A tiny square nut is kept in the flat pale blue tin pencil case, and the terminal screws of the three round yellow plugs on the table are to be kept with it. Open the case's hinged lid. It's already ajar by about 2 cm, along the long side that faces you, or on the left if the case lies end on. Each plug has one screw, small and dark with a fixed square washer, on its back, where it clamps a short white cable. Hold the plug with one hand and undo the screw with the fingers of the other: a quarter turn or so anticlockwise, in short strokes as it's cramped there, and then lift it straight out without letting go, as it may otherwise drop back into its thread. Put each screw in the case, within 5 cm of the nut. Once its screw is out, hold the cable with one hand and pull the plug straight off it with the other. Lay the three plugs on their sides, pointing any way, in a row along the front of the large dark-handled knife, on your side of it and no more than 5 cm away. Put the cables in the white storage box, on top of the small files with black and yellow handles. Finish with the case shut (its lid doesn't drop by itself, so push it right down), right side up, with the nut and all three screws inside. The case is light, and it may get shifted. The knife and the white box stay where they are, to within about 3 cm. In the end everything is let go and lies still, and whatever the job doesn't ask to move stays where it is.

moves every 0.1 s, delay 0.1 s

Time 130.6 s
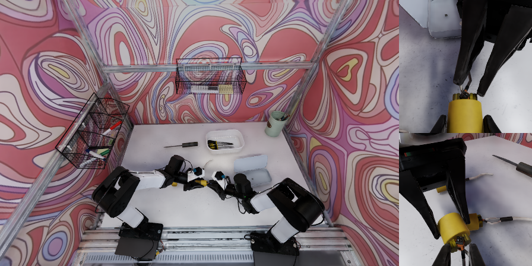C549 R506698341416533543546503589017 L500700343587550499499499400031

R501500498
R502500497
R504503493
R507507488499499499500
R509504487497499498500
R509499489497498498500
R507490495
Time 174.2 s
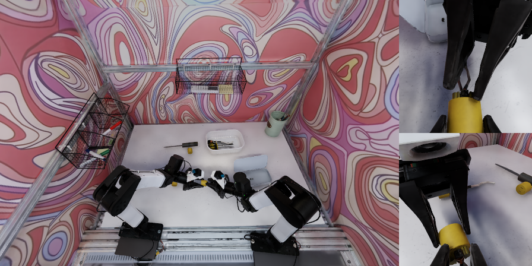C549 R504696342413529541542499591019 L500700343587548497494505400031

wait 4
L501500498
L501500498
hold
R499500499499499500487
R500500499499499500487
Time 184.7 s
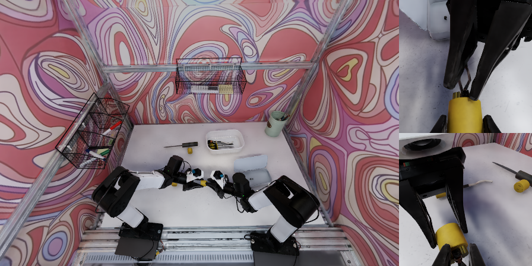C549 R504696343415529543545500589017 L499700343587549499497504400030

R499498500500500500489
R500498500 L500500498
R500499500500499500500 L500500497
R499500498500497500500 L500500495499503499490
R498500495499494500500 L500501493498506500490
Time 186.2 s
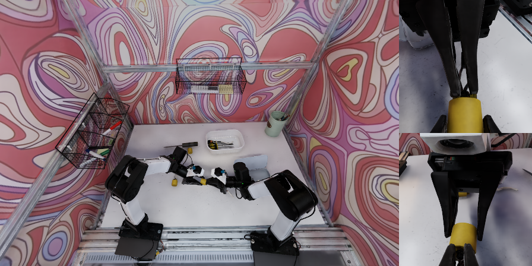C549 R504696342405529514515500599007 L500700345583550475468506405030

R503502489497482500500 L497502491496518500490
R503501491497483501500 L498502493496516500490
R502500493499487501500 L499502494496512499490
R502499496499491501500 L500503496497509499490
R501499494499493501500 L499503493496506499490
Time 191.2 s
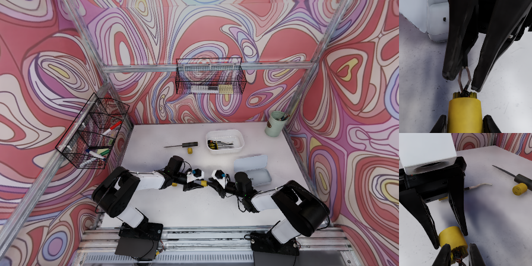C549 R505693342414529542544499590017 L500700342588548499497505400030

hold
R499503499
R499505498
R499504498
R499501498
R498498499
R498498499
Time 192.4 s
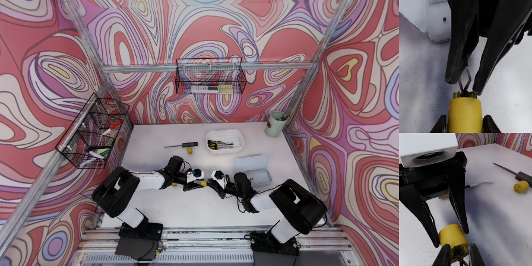C549 R505694342414530542544499590017 L500700342588548499497505400030

hold
hold
R500501501501500501500
R499502501
R498504501
R498504501
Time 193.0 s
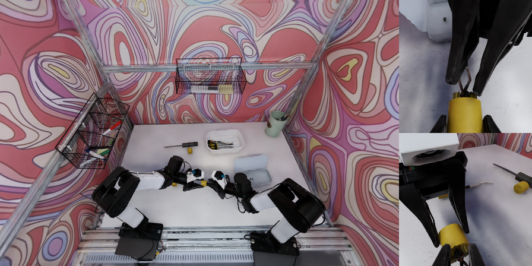C549 R505695342414529542544499590017 L500700342588548499497505400030

R498502502
R498502502500501500500
R498501502
R498500501
R499500502
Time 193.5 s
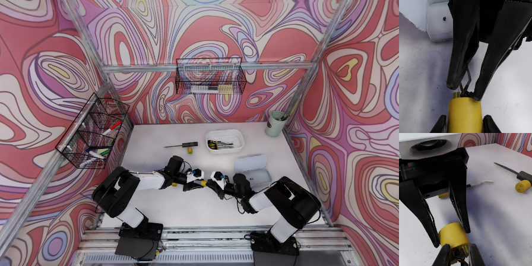C549 R504696342414529542544499590017 L500700342587549499497504400030

R500500502
R500500502
hold
R500500502
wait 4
R499499501
hold
R499499501500500500490
R499499501500500500490
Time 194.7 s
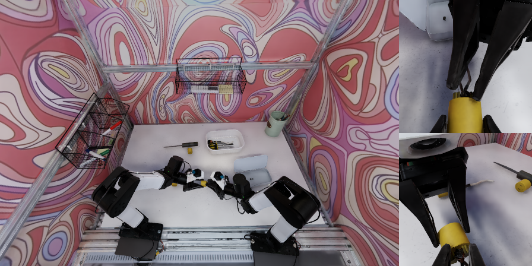C549 R504697342414529542544500590017 L500700342587549499497504400030

R499499500500499500495
L501499499500501499490
R498500498500496500500 L500500497500503499490
R497501495500494500500 L500500495499505499490
R497501492499489500500 L500501492498510499490
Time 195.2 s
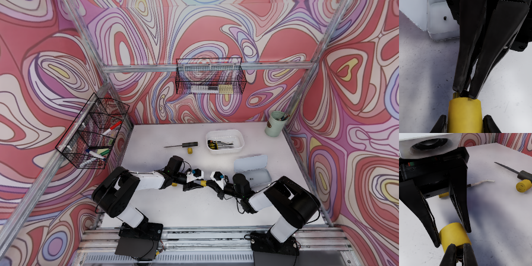C549 R504697342414529542544500590006 L499700342587549499497504400030

R497502489499485500507 L500500491498513499490
R499501490499482500500 L501500493498516499490
R500503490499481500500 L502501494497518499490
R501504489499480500500 L502501494497519499490
R501503489499480500500 L501501493496519499490
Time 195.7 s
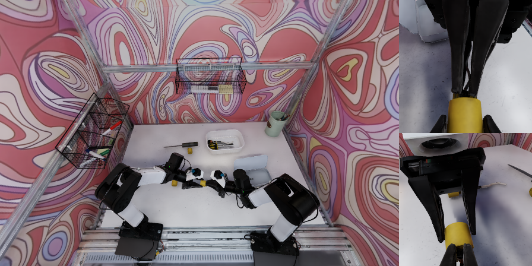C549 R503696341409529529531501595006 L499700343586549489485505401030

R501502488498481500500 L500501492497518499490
R501501487498481499500 L500501492496518499490
R502501487498482499500 L500501492496517499490
R502501488498482500500 L500501493496517499490
R502500489498484500500 L500501494496515499490
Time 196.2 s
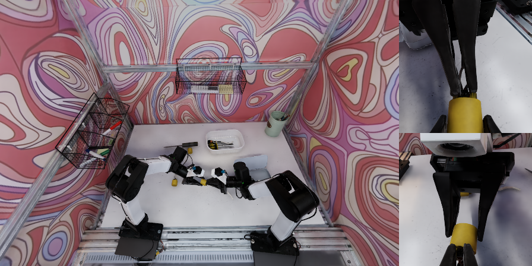C549 R504695342405529513514501599006 L500700344582550473466506406030

R502498491499486500500 L500502495496513499490
R502495491499489500500 L501502496496510498490
R502493492499492501500 L502502497497507498490
R502490492500494501500 L501502496496505499490
R503487493500495502500 L501502496496503499490
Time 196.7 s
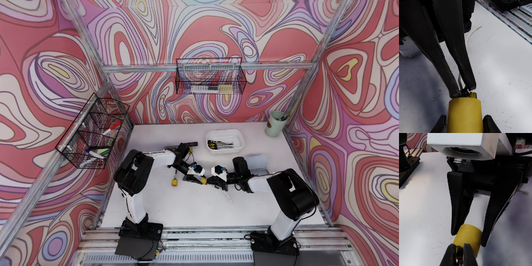C549 R504695342405531504505502600006 L500700345579550465455509411030

R503485494501496502500 L501502496495502499490
R503484495502496503500 L501502496495501500490
R503487494502496503500 L501503496495501500490
R503490494501497503500 L501503496495501500490
R503493494500497502500 L500503497495501500490
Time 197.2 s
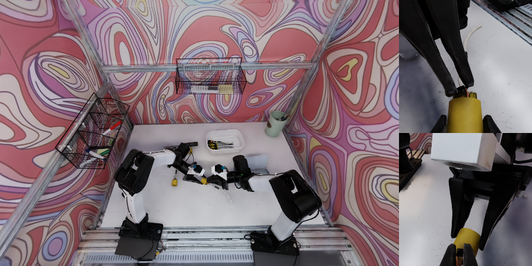C549 R504692343405531503504501600006 L501699345579549464454509412030

R503493494500497502500 L500502498496501500490
R503493494500497502500
R503493494500497502500
R502494494501497502500
R501496495
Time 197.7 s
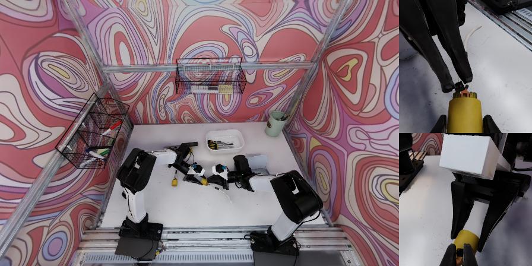C549 R505692342405530502503501600006 L501700344579548461453505412030

R500500496
R501501498
R501502499
R501502499
hold
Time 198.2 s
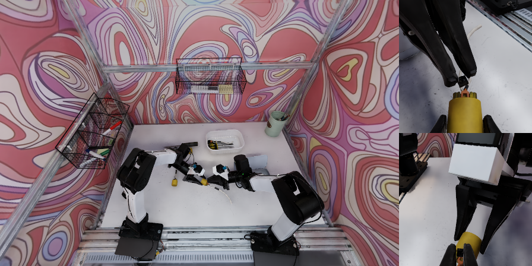C549 R505690341404528500500500600006 L501700344579547461453505412030

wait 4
R506504498497501498500
R512506496496501496500
R530511498495506490500
R545516499495510485500
R565522503495516476500
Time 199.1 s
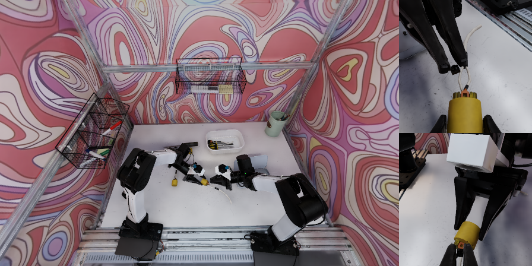C549 R508691341405531502503502600006 L501700344579547461453505412030

R577530504495520469500
R584533504493520465500
R586532505491518463500
R586528507489513463500
R586523508487510464500
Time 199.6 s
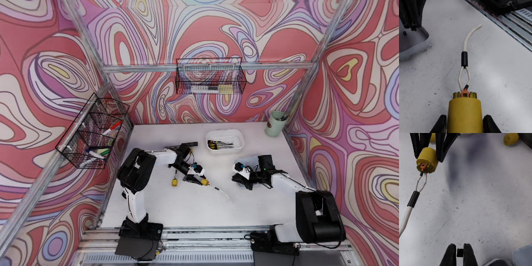C549 R538697346423558525531500595006 L501700344579547461453505412030

R579521509485506469500
R572522507482504473500
R552517506485501482500
R535510507489500489500
R517506501493499494500
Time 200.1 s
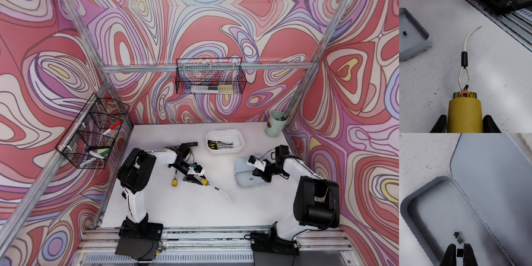C549 R569701356452584527544496590006 L501700344579547461453505412030

R508505498494499497500
R503505495495499498500
R502505496495499499500
R502505498496499499500
R503504498496500499500
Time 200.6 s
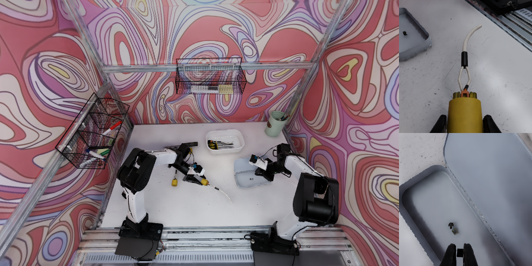C549 R572702356454586524543497590006 L501700344579547461453505412030

R502504499497500499500
R502502499
hold
hold
hold
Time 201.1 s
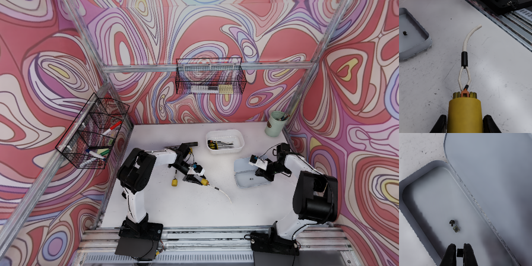C549 R572703356455587521543500591006 L501700344579547461453505412030

hold
R500502503
R501505505502500500500
R501511506
R501516506503500499500
R500522504
R499526500
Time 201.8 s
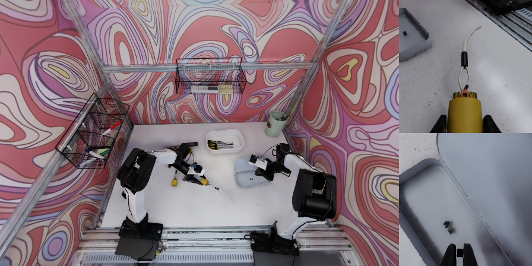C549 R573705357456587522543499590006 L501700344579547461453505412030

R498524498
R498519498500500500500
R498513498
R498511497499500501500
R497509496
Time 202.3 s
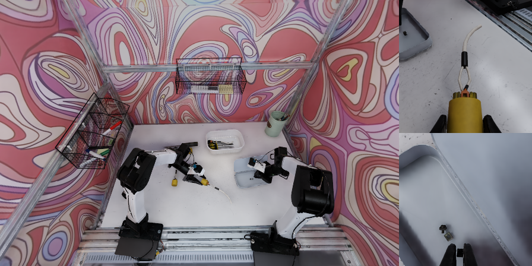C549 R573712357456587522542499591006 L501700344579547461453505412030

R497507495
R498505496
R498504496
R498504496
R498504496
R498504497
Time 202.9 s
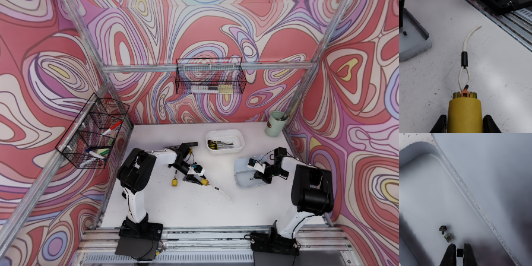C549 R573713357456587521542500591006 L501700344579547461453505412030

R498502498
hold
hold
hold
hold
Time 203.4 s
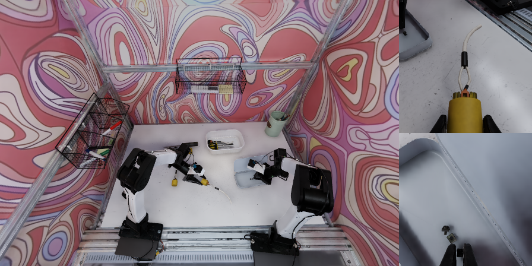C549 R573714356456587521542500591006 L501700344579547461453505412030

R499500500500500500520
R499500500500500500520
R498499499500500500513
R498499498
R498494495498500501500
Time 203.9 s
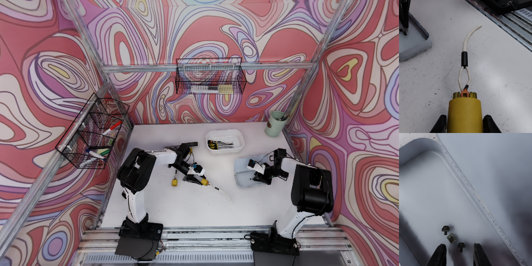C549 R573714356456587521542500591025 L501700344579547461453505412030

R498488494497500501500
R496475494496501500500
R494463495497502499500
R484449498499503497500
R474444497500504495500
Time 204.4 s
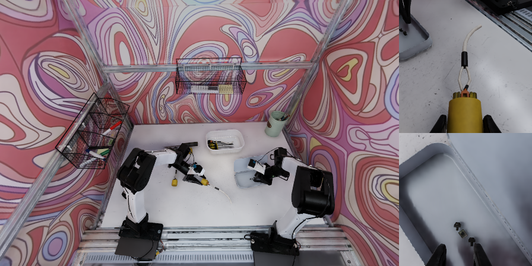C549 R572712353455587517543505590026 L501700344579547461453505412030

R457448492500505494500
R448453490500507493500
R440463488502509495500
R437469489504511497500
R435481487506512501500
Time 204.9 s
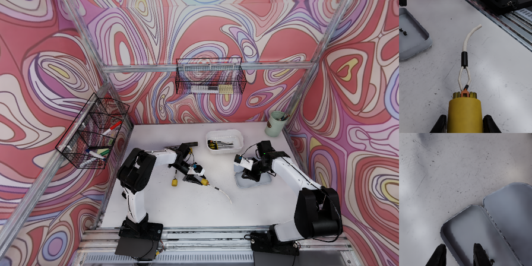C549 R549692349458589519541500591026 L501700344579547461453505412030

R433492484507512504500
R440506482505510505500
R446511484506509506500
R464510490505508505500
R476508493504506504500
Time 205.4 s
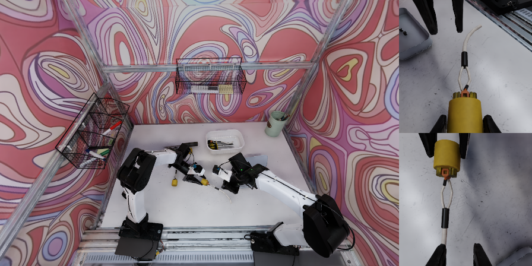C549 R523696336457588518541501591026 L501700344579547461453505412030

R487499503505505504500
R492494509506505503500
R494491510506503502500
R495491510506503502500
R497492509505502501500
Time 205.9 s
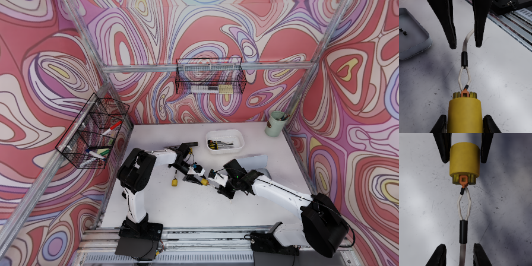C549 R520699333456588519544503590026 L501700344579547461453505412030

R497492509506502501500
R497492507505501501500
R497493506504501501500
R498494504503501501500
R499495503
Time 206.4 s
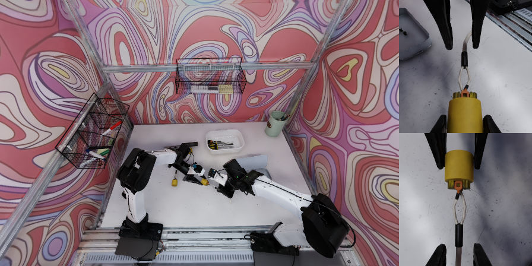C549 R519698335456587522546500589026 L501700344579547461453505412030

R499496501
R499498501
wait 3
R497501502
R494502504501500501500
R491507505
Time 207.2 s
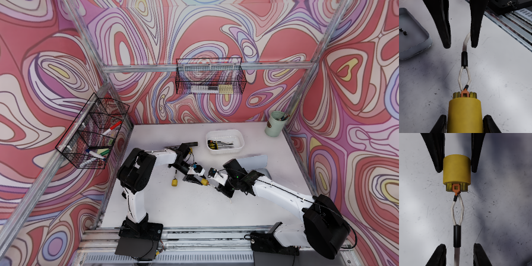C549 R519697335455586524546499589026 L501700344579547461453505412030

R491513505
R494517503
R498517500498500499500
R501515498
R503515496497500498500
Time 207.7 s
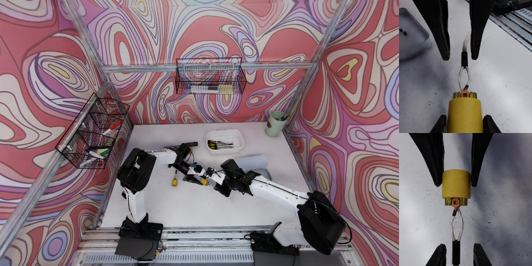C549 R515698337453584526546498589026 L501700344579547461453505412030

R504514495496500497500
R504514494496500497500
R504514494496500497500
R504513494496500497500
R504511494497500498500
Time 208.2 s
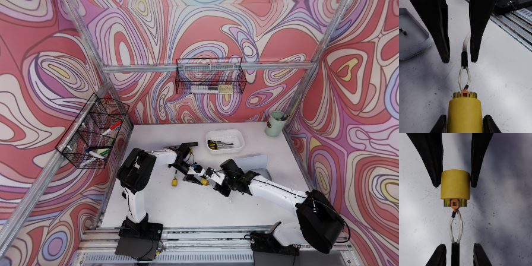C549 R515699338453585526546498589026 L501700344579547461453505412030

R503508495
R502504497
hold
hold
hold
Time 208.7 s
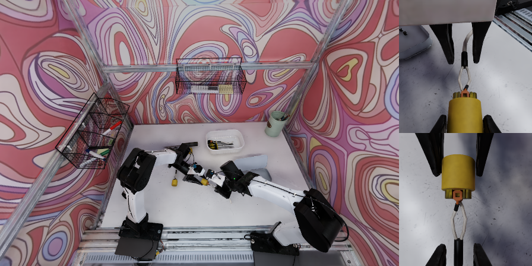C549 R516702336455586524546499589026 L501700344579548461453505412030

R499499501500500500474
R499499501500500500474
R499499501500500500490
R500499501500500500494
R500499501500500500494
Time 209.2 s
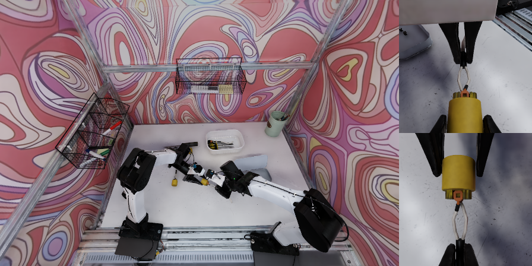C549 R516702336455586524546499589007 L501700344579548461453505412030

R500499501500500500494
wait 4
L498500499500500501490
L496500499500500502490
L493499501501500504490
L490498502501499505490
L485496504503499507490
L481495506504499508490
L477493509505498509490
R502501498 L475490510506498510490
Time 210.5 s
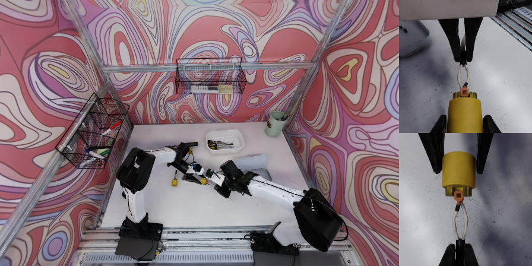C549 R515701337454585524545499589007 L499699346578550461453504412030

R503502497 L476488511507497510490
L481484509507499507490
L489483505507500503490
L492484504506500501490
L495487501504501500490
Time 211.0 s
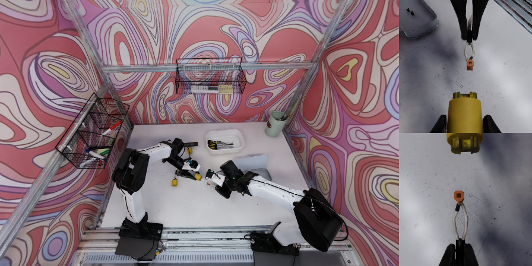C549 R516702336456587523546500589007 L492697350574559467456505410030

L497489500503501500490
L498490500503501500490
L498491499
L498491499
L499491500
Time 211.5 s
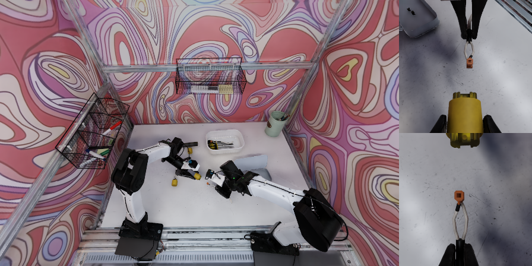C549 R516702336456587523546500589007 L491696351574559468456505410030

L499491500
L500493501
L500497500
hold
hold
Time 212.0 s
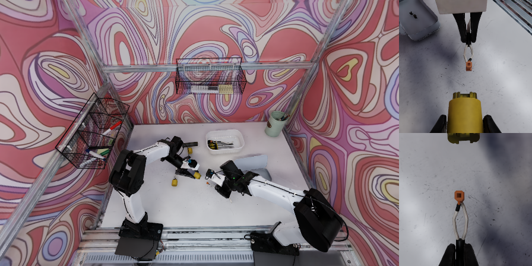C549 R516702336455586524546499589007 L491694351574560469456508411030

hold
R499499504500497499494 L495504510502494502490
R498496509501494497494 L490507521503488505490
R493489526503489495494 L477509540505475507490
R489482542504485494493 L466511552506464508490
R488479560506481493494 L455511564506452506490
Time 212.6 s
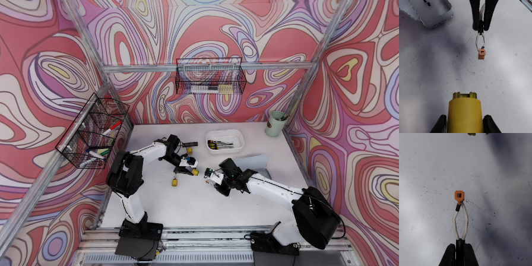C549 R515700338456587524542497591007 L488694356574563477463510407030

R491479566506479493494 L451509572507446503490
R496484568506476492494 L449505575507442497490
R500488567505475492494 L448502576508441493490
R507495566505474491494 L448498573510441487490
R512500565505473491494 L449494572513442483490
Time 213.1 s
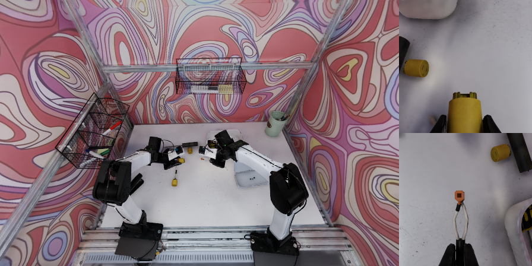C549 R511689373457586527520480596007 L465700379567567533533513406030

R521507563505472491494 L454493566515448480490
R527512561505472492493 L458493562517454479490
R534520556505473492494 L471505549513466482490
R536525552506474493494 L481516536509476486490
R531534543505478494493 L493518524506486491490
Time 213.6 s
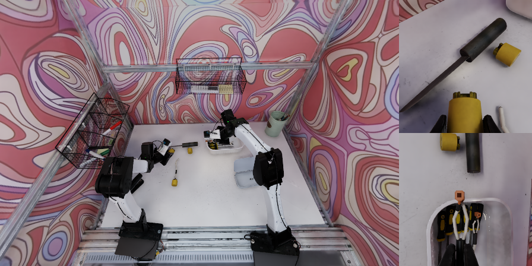C549 R520687405458585530492464593007 L449705397548553570579509439030

R524540537504483496494 L499518516505492494490
R511546523501488498494 L501514510505496497490
R502549514499493499493 L502512507504497498490
R498546503497495500493 L501508505504498498490
R498542501497497501493 L501506504503498499490
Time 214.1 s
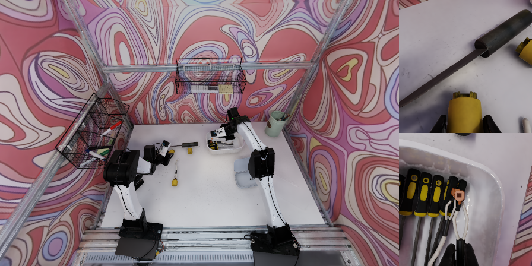C549 R528699420458585531477457587007 L448713401545551573584505446030

R500536497495498501493 L501504503503498499490
R500529495495498501493 L502503503503498499490
R499521496496498501493 L501503503503498499490
R499520494495498501494 L500503503503498499490
R500517495495498501493 L501503503503498499490
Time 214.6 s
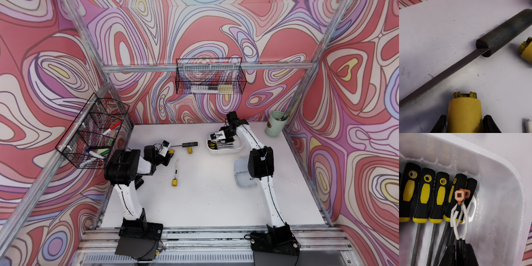C549 R528706420458586530476457587007 L448713401544551574584505446030

R500517495495499501494 L501503502503498499490
R500517495495499501493 L501502502503499499490
R500517495495499501493
R500516495496499501493
R499511495497499501493
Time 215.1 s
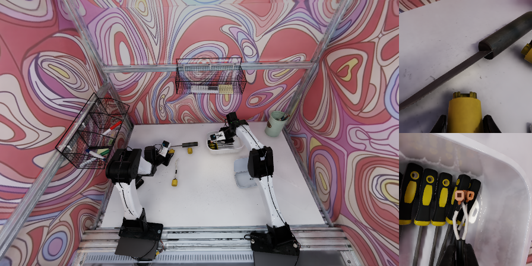C549 R527708420458586529476459588007 L448714402544548576585505447030

R500504497 L500501499
R500501498 L500501499
hold
hold
hold
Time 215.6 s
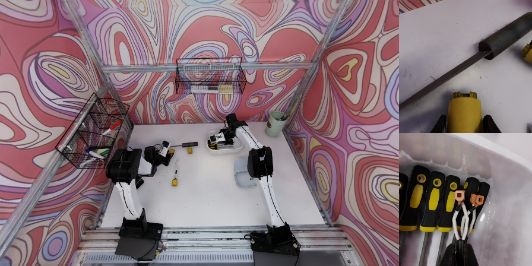C549 R527711419457586526475461589007 L448714402544548576585506448030

R501498501
R501497501
R501497502
R501497502
R501496501
